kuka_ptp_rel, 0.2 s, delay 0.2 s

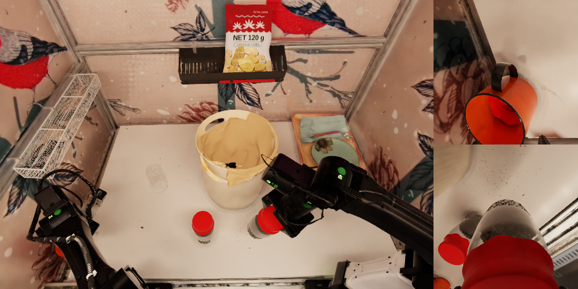R joints 58 77 90 -87 0 111, 135 -93 267, 14 23 -96, -78 -57 -25, 63. L joints 46 57 47 -54 -1 69, 160 476 153, 26 33 -90, -35 -84 -41, 35. Camera -125 50 876, 64 1 -77, -1 -100 -2

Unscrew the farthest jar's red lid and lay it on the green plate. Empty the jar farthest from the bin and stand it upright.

R: PTP_REL {A1 -0.06, A2 -1.22, A3 4.14, A4 -1.01, A5 1.07, A6 0.45}
R: GRIP(52.3)
L: PTP_REL {A1 -6.65, A2 -2.52, A3 1.52, A4 -3.16, A5 -0.02, A6 -6.87}
L: GRIP(46.3)
